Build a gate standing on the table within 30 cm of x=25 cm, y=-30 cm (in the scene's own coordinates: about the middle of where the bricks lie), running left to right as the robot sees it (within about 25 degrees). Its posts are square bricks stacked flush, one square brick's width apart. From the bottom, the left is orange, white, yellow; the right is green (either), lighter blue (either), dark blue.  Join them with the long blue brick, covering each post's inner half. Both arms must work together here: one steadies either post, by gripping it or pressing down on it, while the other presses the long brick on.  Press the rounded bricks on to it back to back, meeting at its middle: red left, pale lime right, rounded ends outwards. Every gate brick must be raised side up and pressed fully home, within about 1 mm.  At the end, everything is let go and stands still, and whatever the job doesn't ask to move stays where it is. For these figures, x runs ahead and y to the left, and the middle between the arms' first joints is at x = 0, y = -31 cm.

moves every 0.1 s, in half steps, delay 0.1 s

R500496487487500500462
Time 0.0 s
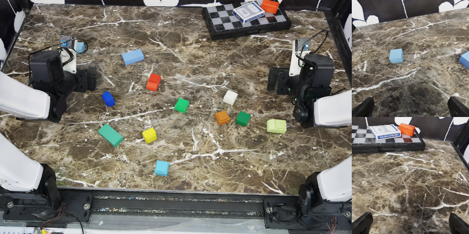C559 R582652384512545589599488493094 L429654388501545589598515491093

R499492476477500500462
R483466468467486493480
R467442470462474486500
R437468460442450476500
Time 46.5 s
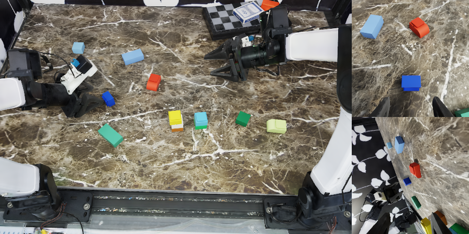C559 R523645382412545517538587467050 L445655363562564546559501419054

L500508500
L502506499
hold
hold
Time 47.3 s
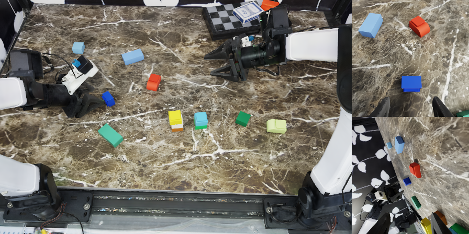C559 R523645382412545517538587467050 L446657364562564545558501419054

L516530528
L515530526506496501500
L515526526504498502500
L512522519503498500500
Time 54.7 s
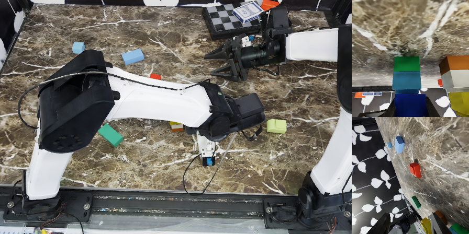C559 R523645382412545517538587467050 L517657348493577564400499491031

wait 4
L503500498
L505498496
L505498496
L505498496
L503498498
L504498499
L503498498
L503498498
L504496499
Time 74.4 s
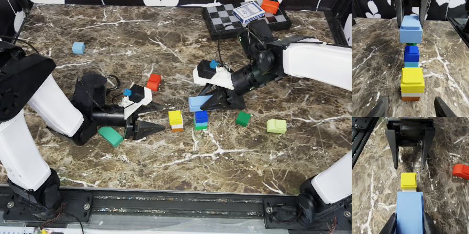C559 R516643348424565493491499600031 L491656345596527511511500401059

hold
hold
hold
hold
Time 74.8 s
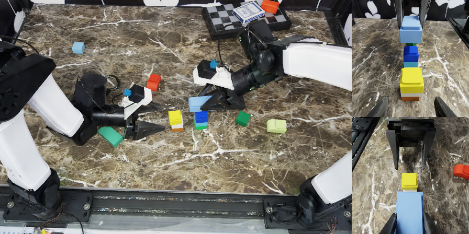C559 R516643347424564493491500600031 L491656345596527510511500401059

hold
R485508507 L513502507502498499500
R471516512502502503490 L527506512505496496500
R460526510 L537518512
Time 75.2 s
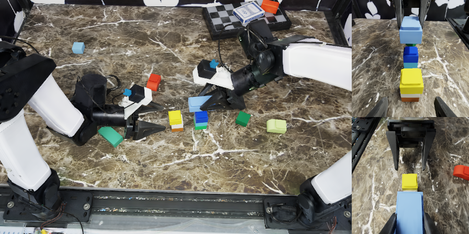C559 R515643347423564493490500600031 L492656345596526510510500401059

R458536507501500502490 L538528516502494499500
R467536503499500498490 L533522520503494500500
R474530502499500498490 L527516519503496500500
R486522505 L517510519503496500500
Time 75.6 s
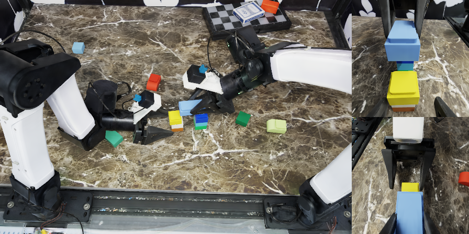C559 R510646347422562491488500599031 L497661343596526508508499400059

R495518506 L509508518503494500500
R498514507 L504506515501494502500
R499514506 L504506515501494502500
R499514506 L503508513
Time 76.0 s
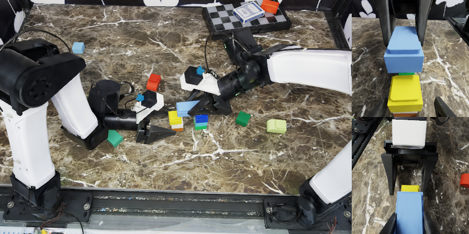C559 R509647347422562491488500599031 L498661344596525508508499400059

R499514506 L503508513
R499514506 L503506510
R500510503 L503504508
R500506503 L502502503
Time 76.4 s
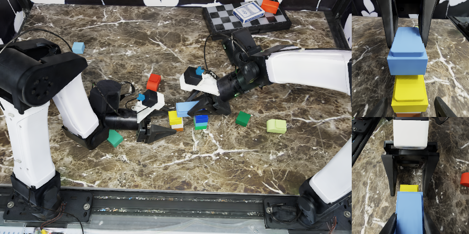C559 R508648347422562491489501599031 L499662345596526510510500401059

hold
hold
hold
hold
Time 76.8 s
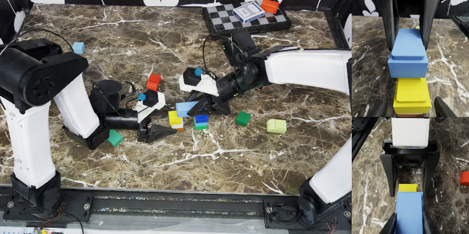C559 R508649347423563492489500599031 L499662346596526510511500401059

hold
R502502499 L500500500500500500460
R500504497499502498490 L500500500500500500460
R502506496 L500500500500500500460
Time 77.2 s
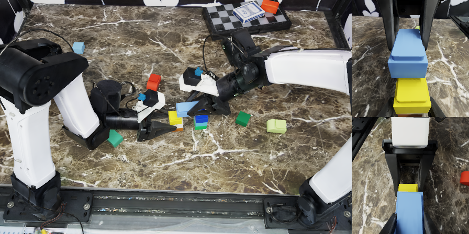C559 R508649347423563492489500599031 L499662346596526510511500401036

R500506497 L499500498500500500470
R502506499 L502500499500500500470
R500504500 L503500500500500500470
R500506500 L504500499
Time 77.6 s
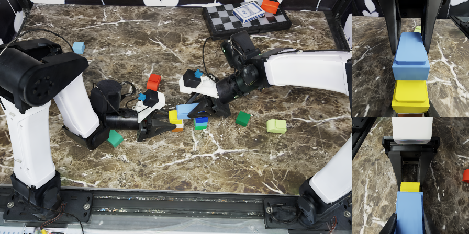C559 R509650347423564492490501600031 L499662346596526510511500401031

R500506500 L506500501
R500506500 L506500501
R502506499 L506500501
R502506499 L504500502
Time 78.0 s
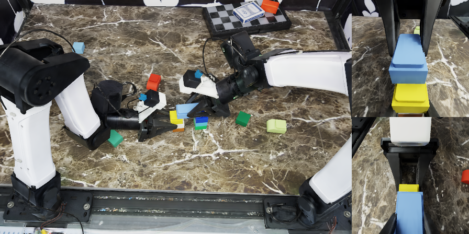C559 R508650347423563492490500600031 L500662346596526510511500401031

R502506496
R503504498
R502504496
R502504496
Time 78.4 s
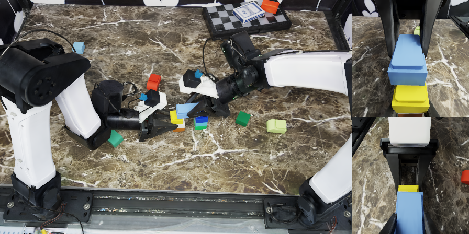C559 R508650347423563493490500600031 L500662346596526510511500401031

R502506496
R502504496
R502504496
R502504496
R502504496
R502504496
R503504498
R502504499
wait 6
R502502499
R503502498
R503502498
R503502498
R503502498
R503502498
R503502498
R503502498
R503502498
R503502498
R503502498
R503502498
R503502498
R505502496
R505502496
R505502496
R504500499
hold
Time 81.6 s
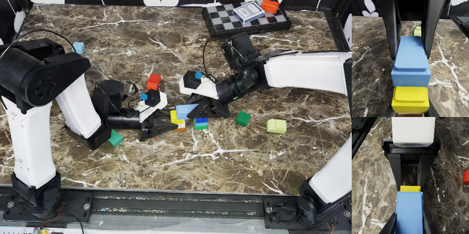C559 R508651347423563492490500599031 L500662346596526510511500401031

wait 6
R504500502
R505500504
R508500504
R508500504
R505500504
R504500502
R504500502
R504500502
R504500502
R504500502
R506500501
R505500504
R515518496496504491490
R524536489492506483490
R531548484489506478490
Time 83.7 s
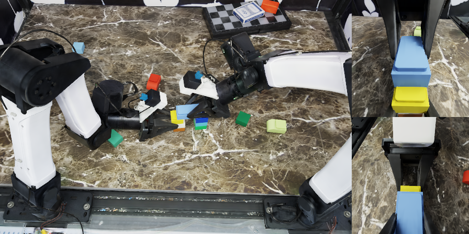C559 R508651347423563492490500599031 L500662346596526510511500401031

R540558480485508474490
R547566472480508467490
R556582465477510460490
R567596456472510453506
R580610449469512446500
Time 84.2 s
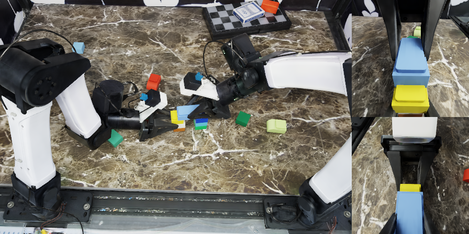C559 R509652347423563492490499599031 L500662346596526510511500401031

R576606452469512446500
R575606453469512446500
R575604453469512446500
R575604453472512446500
R575602453472512446500
R576604455472512446500
R578604453470512447500
R576604455470512447500
R539554475484506472500 L500500500500500500521
R502504499499500498500 L500500500500500500521
R502502499500500500519 L500500500500500500519
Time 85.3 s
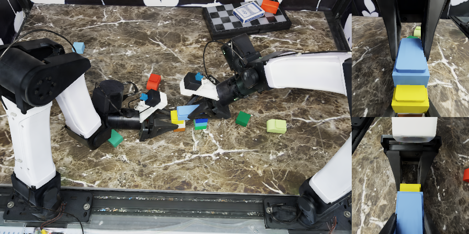C559 R509652347423563492490499599031 L500662346596526510511500401041

R503500500500500500519
R501494504501500502512 L484500492494502505500
R491478517508500507500 L468500484488502507500
R493462510505500506500 L447492483472498516500
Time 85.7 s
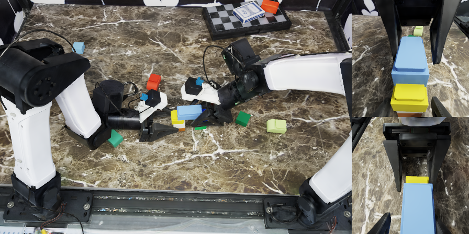C559 R511655345426566491490503599049 L500662346596527510511499401051

R496446505501500504500 L430490481457492523500
R496422508500504503500 L434490500440476536500
R495400514502506506500 L444504512422462547500
R505408526490530500506 L457506530417452556500
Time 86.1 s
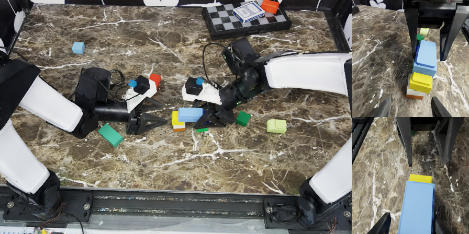C559 R512653342428569487491509599049 L492654348592536514520488403051

R519426531475552494506 L458506540416446562500
R545454526450586480500 L454508538419444565500
R565468523434610473500 L453508534423444567500
R578472523428626472500 L452514529427444569500
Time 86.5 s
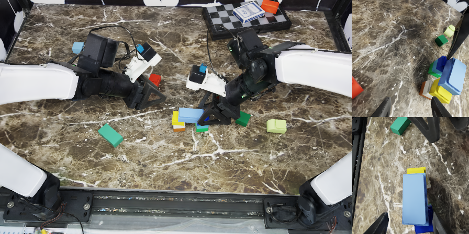C559 R517649343434575492519527594055 L489647361576561521548468418051

R585476518428634472500 L451522528429446572500
R587484514431640472500 L447528523433448577500
R587486512435642474500 L444524522438448577500
R588486513442646474500 L445522524445452580500
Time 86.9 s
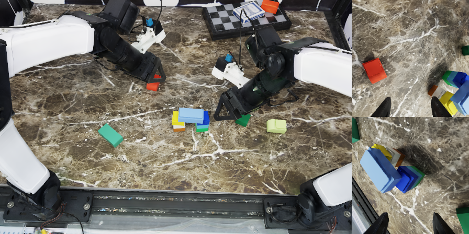C559 R531650343449586499575545547055 L487644372549585517576468443051

R588486516448648474500 L445520524451454580500
R589486518455650474500 L461530538463460571500
R587486519461652475500 L474540545475466559500
R589484520469654473500 L477554523480478546500
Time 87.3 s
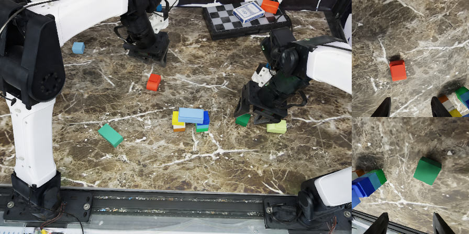C559 R546652342467594500591532472055 L487645384518598509592486464051

R588482523475654471500 L476562501481486535500
R591482526484654469500 L473554481481492525500
R590482529489652468500 L478542481488496517500
R584482534497638470500 L487526487493496510500
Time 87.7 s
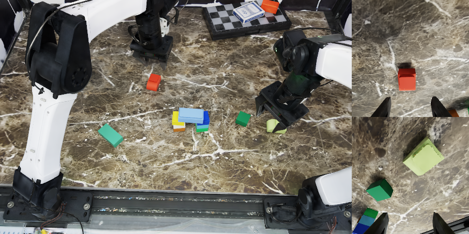C559 R561654341485599497550505413055 L486653387504600503596497471051

R576482537501624472500 L489518488493498508500
R553484540508588481500 L490518487493498508500
R534486542513556487500 L489518486493498508500
R516490541515530493500 L489518486493498508500
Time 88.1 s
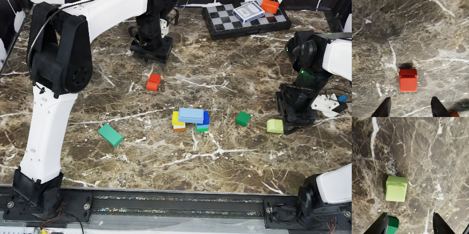C559 R572656340498600493497493400055 L486654388503600503596498471051

R508496540516518498500 L489518486493498508500
R504496538517510499500 L492514489493500508500
R504498535516508501500 L494512489494500505500
R503494530516506501500 L497508492495500504500
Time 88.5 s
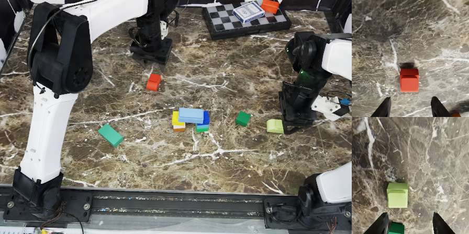C559 R573657341500600493489493401055 L485655387501600502596499472051

R503492533516506501500 L496502495
R503488533516504501500
R503486533516504501500
R503486533516504501500
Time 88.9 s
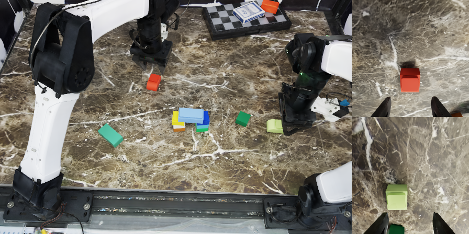C559 R573658341500600493488493401055 L485656386500600500596500472051

R503486533516504501500
R502486529514502499500
R501486524513502500500
R500486520510502500500
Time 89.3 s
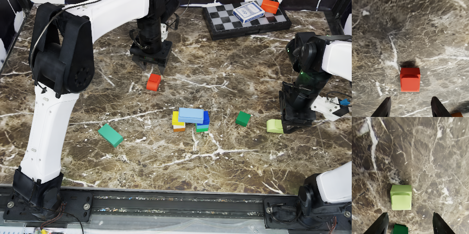C559 R574658342500600496487496401055 L485656386500600500596500472051

R499488516508500501500
R499490508
R500496503
hold
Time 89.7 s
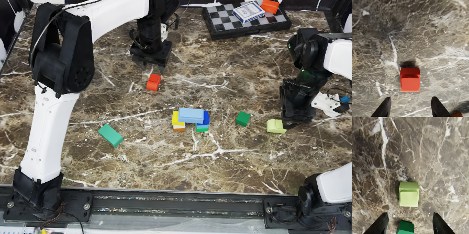C559 R574656345500600500486500401055 L485656386500600500596500472051

hold
hold
L505516506503500498500
L508536514506500495500
L507550512505500496500
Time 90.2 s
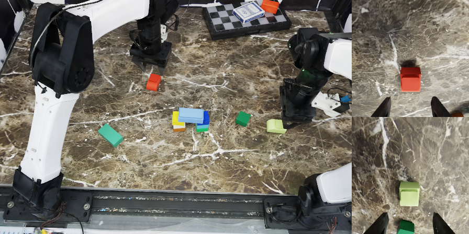C559 R574656345500600500486500401055 L484658385499600499596500472051

L508554514506500495500
L508544511505500496500
L505542506502500499500
L506526508
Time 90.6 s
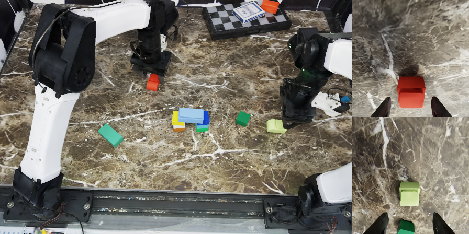C559 R574656345500600500486500401055 L484665385499600499596500472051

L504518509
L503514508
L503512508
L504512505
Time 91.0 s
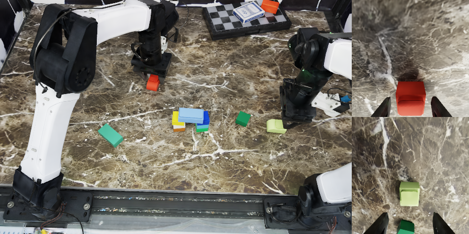C559 R574656345500600500487500401055 L484666385500600500596500472051

L504512505
L502510503
L501506502
hold
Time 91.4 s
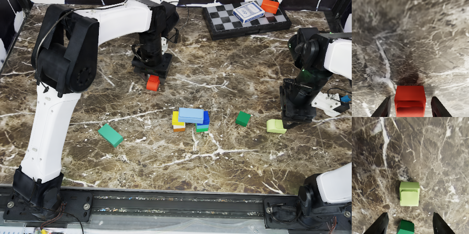C559 R574656345500600500487500401055 L484668385500600500596500472051

hold
hold
hold
L500500500500500500460
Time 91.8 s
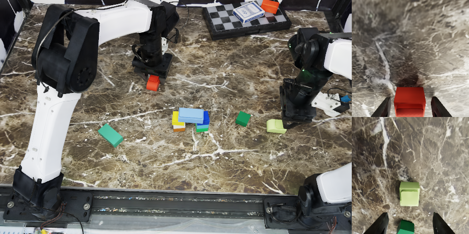C559 R574656345500600500487500401055 L485668386500600500596500472051

L500498500500500500460
L500498500500500500467
L500498500500500500470
L500498500500500500470
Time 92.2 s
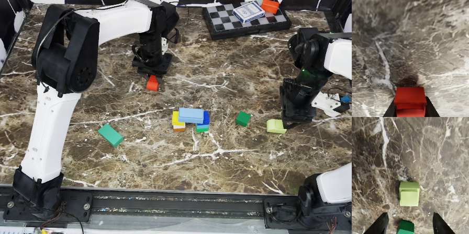C559 R574656345500600500487500401055 L484668386500600500596500472030

L500498500500500500470
L496488495498500501490
L496476491497502502490
L503452475497522502490
L514428462497544502490
L537402426500580500490
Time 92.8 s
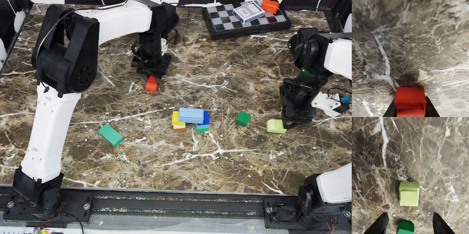C559 R574656345500600500487500401055 L484667383498600497595501468031

L557376396502610496490
L567360371502628493490
L564366356501636494490
L558394365500626497490
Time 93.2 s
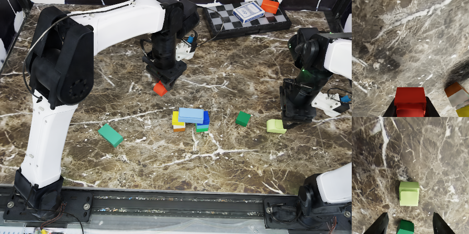C559 R574656345500600500487500401055 L495652368499600499567500425031

L555418378502614499490
L541458416503580498490
L531484451505552494490
L511498479505526494490
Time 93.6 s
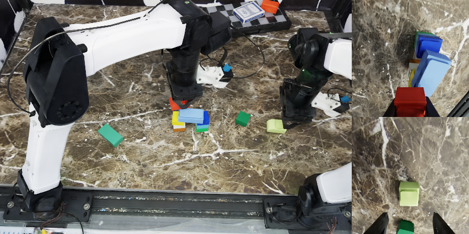C559 R574656345500600500487500401055 L505644349498600498518499402031

L496506495504512495490
L500496500505506494490
L501490502504504492490
L501490502504504495490
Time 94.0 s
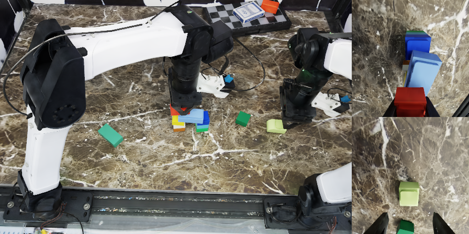C559 R574656345500600500487500401055 L505646347497600499511499401031

L501488502
L501490502
L501490502
L501490502
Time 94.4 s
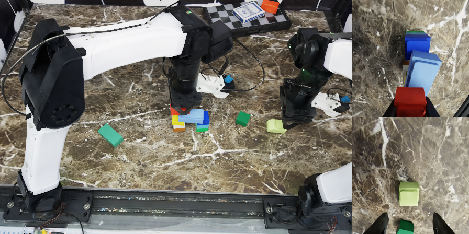C559 R574656345500600500487500401055 L505646347498600499510500401031

L501490502
L501490502
L501490502
L500490500
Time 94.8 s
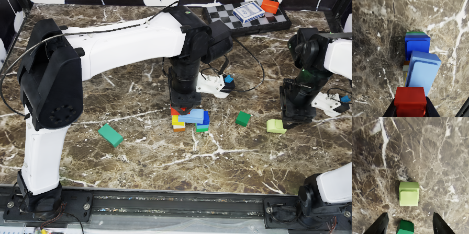C559 R574656345500600500487500401055 L505646347499600500509500400031

L500494500
hold
hold
hold
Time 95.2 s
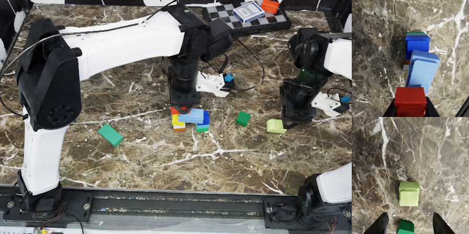C559 R574656345500600500487500401055 L505645347499600501509501400031

hold
R494498499501492502500 L499490498498498501490
R488498501501482504500 L495480496497498502490
R467492503510446513500 L494474512498502501490
R448486504516416521500 L491474527499506498490
R428478507527386525500 L478502570502506496490
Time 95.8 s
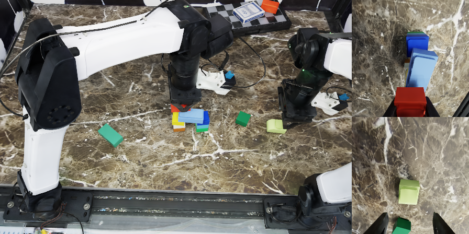C559 R572656345497600500499500400055 L505642348500600501509501400031

R415474507536370528500 L466534604502506496490
R411474505545362526500 L461576618503504498490
R410476501547360525500 L467610621502502499490
R410476504553360523500 L480628583
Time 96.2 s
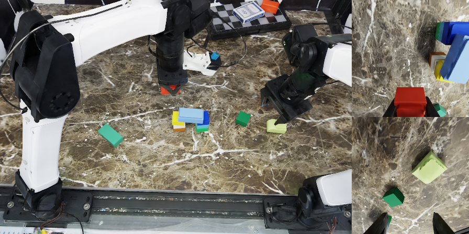C559 R560652346481598509554518418055 L498644363502600503511503401031

R408474505559360521500 L489630548497504502490
R406474506566360520500 L498606517497504502490
R406470506571362521500 L503582508496504501490
R406468509577364522500 L506560501
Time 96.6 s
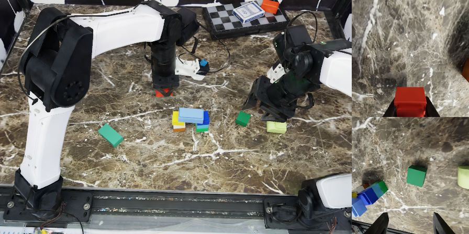C559 R548648345465593513589538475055 L494660370501600502510502401031

R405466507583364523500 L503550500494502502490
R404464506588366523500 L499546496494500505490
R402462504592368525500 L498544494494500505490
R402460504598372526500 L497540492494500505490
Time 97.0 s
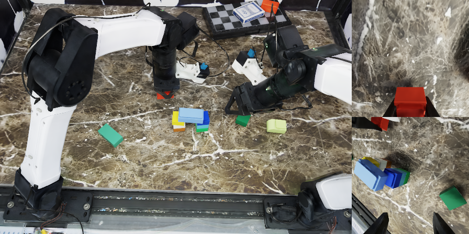C559 R535645345448584514579542545055 L495663371501600503509503400031

R402458504601376526500 L497536492494500505490
R408468505592392525500 L497534492494500505490
R415478504582406525500 L497534492494500505490
R433492501559432521500 L498530494492500503490
